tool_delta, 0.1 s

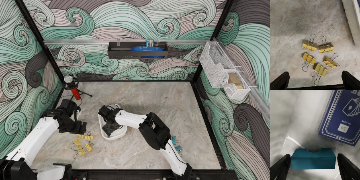R -151 866 424, -19 96 21, 72 -1 69, 79. L -341 762 360, 2 98 19, 100 0 -10, 93. Camera 893, 0 75 66, 100 0 0

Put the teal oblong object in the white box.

R518500438500501500514 L500500500500500500501
